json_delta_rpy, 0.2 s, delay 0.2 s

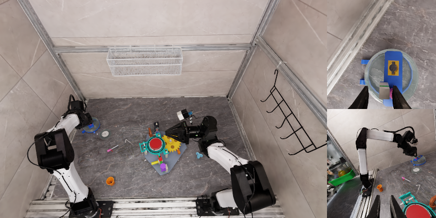R 263 -72 278, -4 100 2, 92 4 -40, 16. L 466 452 80, 42 30 -86, 54 -84 -2, 33. Camera -104 -50 896, 64 0 -77, -2 -100 -1

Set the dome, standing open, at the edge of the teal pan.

{"left": {"position": {"x": 0.6, "y": 0.1, "z": 0.5}, "grip": 0.34}}
